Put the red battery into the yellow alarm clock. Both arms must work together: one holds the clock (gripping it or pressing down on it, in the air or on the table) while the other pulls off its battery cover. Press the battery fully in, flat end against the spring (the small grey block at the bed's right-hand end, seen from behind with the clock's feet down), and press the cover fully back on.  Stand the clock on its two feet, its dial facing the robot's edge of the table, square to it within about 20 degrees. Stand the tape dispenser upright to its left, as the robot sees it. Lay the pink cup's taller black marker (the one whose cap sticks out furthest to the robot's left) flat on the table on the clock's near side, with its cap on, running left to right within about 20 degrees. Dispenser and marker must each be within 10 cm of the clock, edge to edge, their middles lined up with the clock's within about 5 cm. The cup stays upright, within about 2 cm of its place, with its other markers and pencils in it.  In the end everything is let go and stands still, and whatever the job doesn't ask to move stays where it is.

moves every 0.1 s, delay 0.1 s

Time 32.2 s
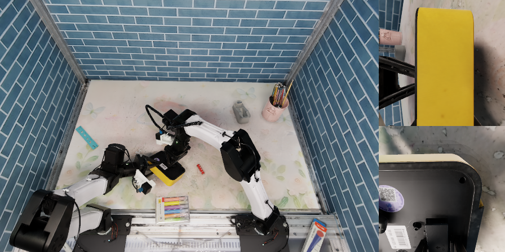C558 R487713335468586461558550564025 L473712332583549527465583458041

hold
hold
R500500500500500500495
R500500500500500500495
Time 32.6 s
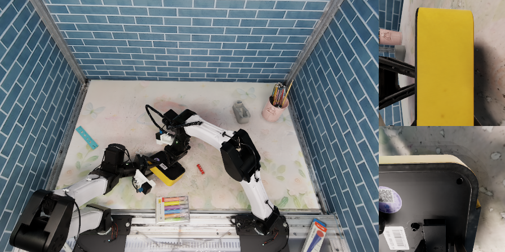C558 R487713335468587462559550564023 L473712332583549527465583458041

R500500499500500500495
R501500500500500500495
R500500500500500500495
R500500500500500500495
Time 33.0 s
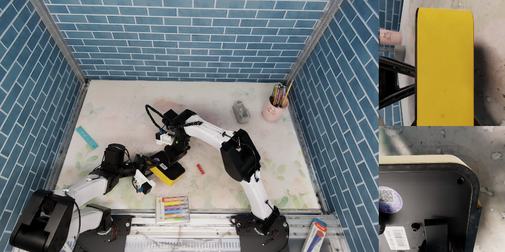C558 R487713335468587462558550564020 L473712332583549527465583458041

R500500500500500500508
hold
hold
hold
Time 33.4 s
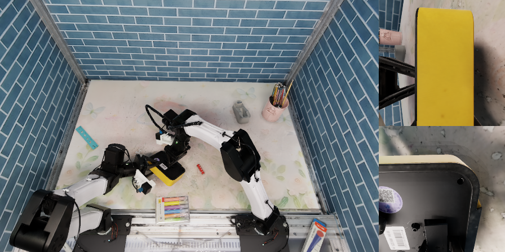C558 R487713335468587462558550564020 L473712332583549527465583458041

R504494503
R507487507
R514484516507500500500
R518481524515500501500
R525484534524501495500
R529485543531501489500
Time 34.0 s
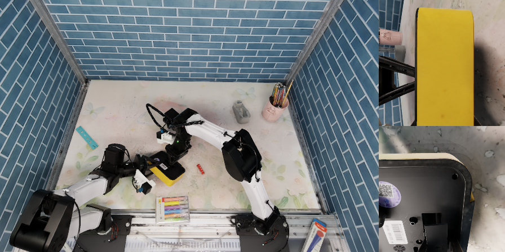C558 R491712338471590468560544567020 L473712332583549527465583457041

R528495546532501483500
R527506546530501478500
R524519538522501479500
R518529530514501481500
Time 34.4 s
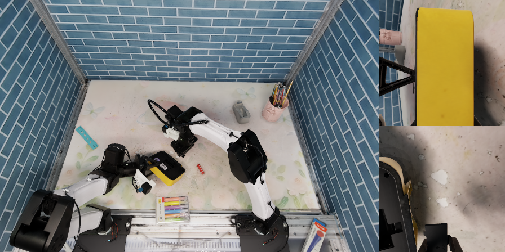C558 R499713350489599493566512574020 L473712332583549527465583457041

R509531520508501487500
R504527513505500492500
R500516509505500497500
R498512507504500500500
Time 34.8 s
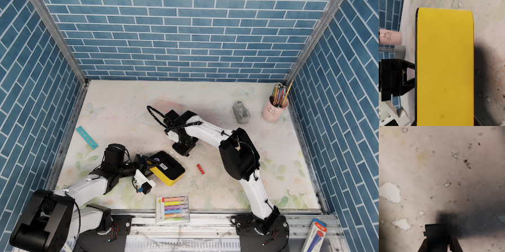C558 R502723353500600497566502575020 L473712332583549527465583457041

R499510505
R499506504
R500506502
R500505503
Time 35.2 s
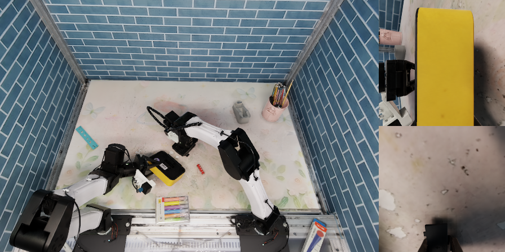C558 R502725353500600498566501575020 L473712332583549527465583457041

R500505503
R500505503
R500505503
R500505502
R500505502
R500505502
R500505502
R500505502
R500505502
R500505502501501500514
R500505502501501500512
R501504502501501499507
R502504503
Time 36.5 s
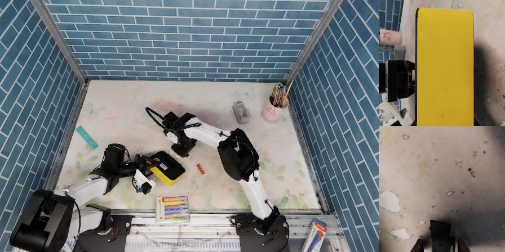C558 R501725353500600499566500575032 L473712332583549527465583457041

R501504503
R501504503
R501504502
R501504502
R501494502
R502483503
R512473492501503501500
R520464482503505503500
R532457468505507504500
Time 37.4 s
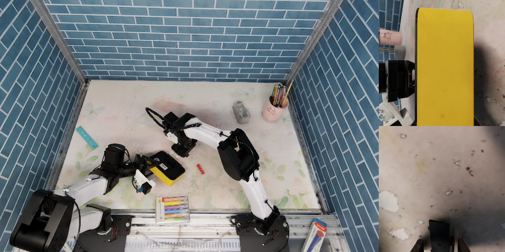C558 R504725350502600499567500574032 L473712332583549527465583457041

R536450463507509507500
R530459467514517512500
R524474468518524516500
R514490475519526516500
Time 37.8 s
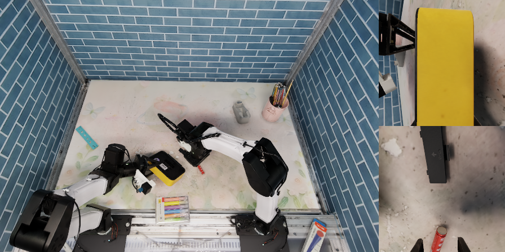C558 R518717336498600506576498565032 L473712332583549527465583457041

R503496485519526517500
R491492503515519514500
R488486511511513511500
R487481515508508509500
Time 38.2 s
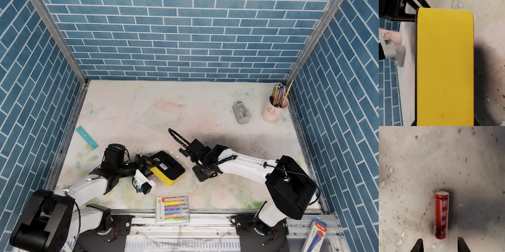C558 R522720329493598518587497549032 L473712332583549527465583457041

R491482510506504507500
R493483507505502505500
R495484505504502504500
R496485504503501503500
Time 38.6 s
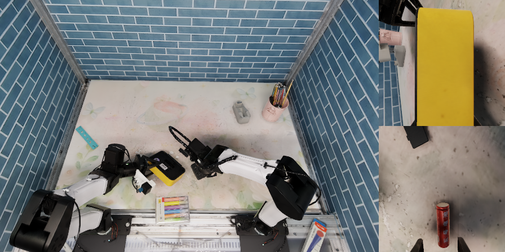C558 R520718331490597522589499546032 L473712332583549527465583457041

R497489503502500502500
R497493502
R499497501
hold
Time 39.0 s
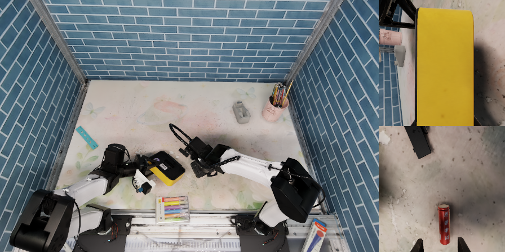C558 R519715332488596524589500545032 L473712332583549527465583457041

hold
hold
hold
hold
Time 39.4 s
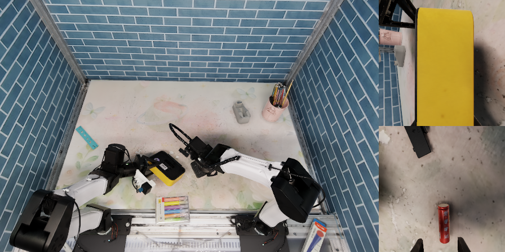C558 R519715332488596524589500545032 L473712332583549527465583457041

R501507501
R501512501500498500500
R502516502
R503520501
R504521499
R504522499
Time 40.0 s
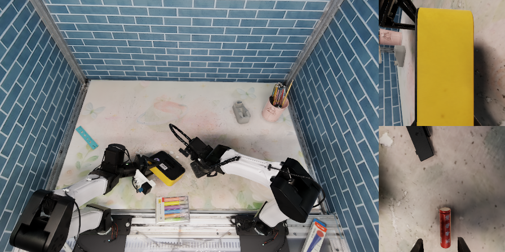C558 R519717332487596525588500547032 L473712332583549527465583457041

R504520498
R504520498
R504520498
R504520498
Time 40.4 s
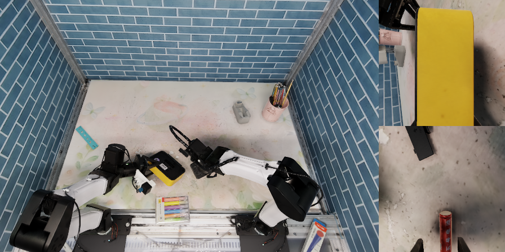C558 R519719332486596525588500547032 L473712332583549527465583457041

R505518498
R505515498
R505513498
R505513497
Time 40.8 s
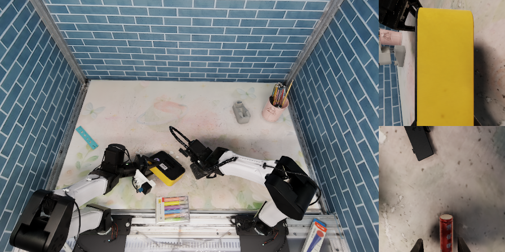C558 R518720333486596526588500548032 L473712332583549527465583457041

R506513497498499498495
R505512497498499499495
R503507499498500499490
R500502500499500501490
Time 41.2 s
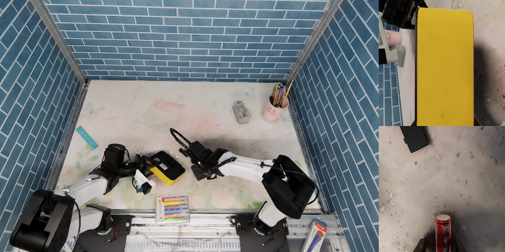C558 R520724332488596524588499548024 L473712332583549527465583457041

R498500500500500501490
R498498500500500501490
R499499500500500501492
R499499499500500500493
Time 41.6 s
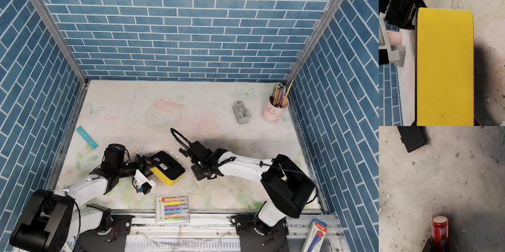C558 R520724332488596524588499548013 L473712332583549527465583457041

R500499499500500500495
R500499500500500500495
R500499500500500500505
hold
